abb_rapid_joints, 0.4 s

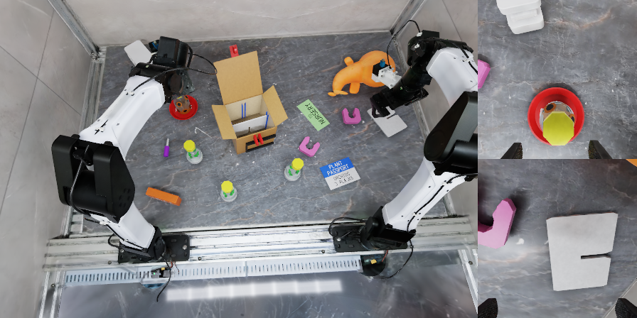R joints -15 116 92 -65 4 -38, 377 -419 89, 1 -7 -100, 38 -92 7, 94. L joints -16 104 82 -39 -18 -32, 449 232 150, 53 17 -83, 35 -94 3, 49. Camera -21 53 804, 34 0 -94, -5 -100 -2
T_ROB_R: MoveAbsJ [-15.2,115.6,92.2,-64.8,3.5,-38.0], vmax, fine, tool0;
T_ROB_R: g_MoveTo 93.7;
T_ROB_L: MoveAbsJ [-15.9,104.5,82.4,-39.2,-18.2,-31.9], vmax, fine, tool0;
T_ROB_L: g_MoveTo 49.3;

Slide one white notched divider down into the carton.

T_ROB_R: MoveAbsJ [-19.5,128.9,102.9,-75.4,10.7,-45.0], vmax, fine, tool0;
T_ROB_R: g_MoveTo 94.4;
T_ROB_L: g_MoveTo 49.8;
